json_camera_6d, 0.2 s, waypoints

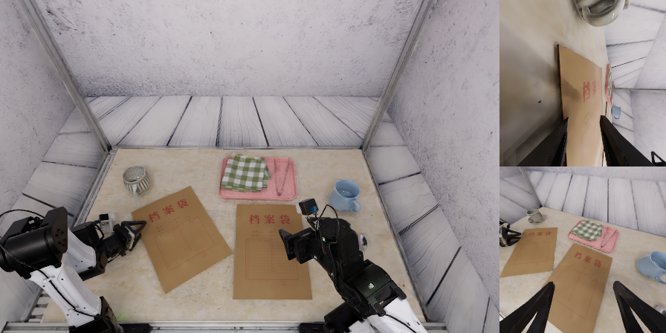R 124 160 724, -38 -27 88, 90 -31 29, 80. L -376 213 954, 51 -31 80, 38 -75 -54, 40. Camera 880, 0 -67 -74
{"right": {"position": [0.124, 0.160, 0.724], "rotation": [-0.196, -0.910, -0.365, 0.904, -0.312, 0.293], "gripper": 0.080}, "left": {"position": [-0.376, 0.213, 0.954], "rotation": [-0.767, -0.584, 0.268, 0.384, -0.751, -0.537], "gripper": 0.040}}

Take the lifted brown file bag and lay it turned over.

{"right": {"position": [0.121, 0.160, 0.723], "rotation": [-0.195, -0.910, -0.366, 0.906, -0.310, 0.289], "gripper": 0.080}, "left": {"position": [-0.376, 0.213, 0.954], "rotation": [-0.767, -0.584, 0.267, 0.384, -0.751, -0.537], "gripper": 0.035}}
